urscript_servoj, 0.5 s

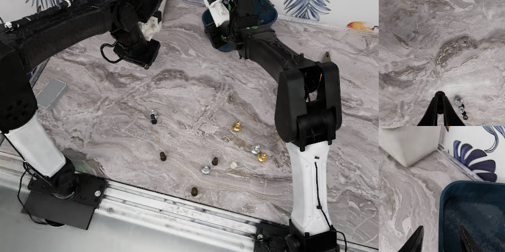R joints 29 138 111 -9 -10 -16, 562 33 94, 60 53 -60, 72 -69 12, 45. L joints -20 101 83 -59 -3 -10, 358 185 129, 22 -3 -98, -16 -99 0, 10. Camera -49 -50 722, 39 11 -92, 25 -97 -1
servoj([0.5007, 2.4095, 1.9399, -0.1617, -0.1789, -0.2816]) # right
rq_move(133) # right
servoj([-0.3574, 1.7637, 1.4520, -1.0306, -0.0442, -0.1769]) # left
rq_move(229) # left

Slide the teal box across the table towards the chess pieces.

servoj([0.5014, 2.4882, 1.9823, -0.1275, -0.1759, -0.2790]) # right
rq_move(134) # right
servoj([-0.3583, 1.7712, 1.4667, -1.0373, -0.0446, -0.1775]) # left
rq_move(255) # left
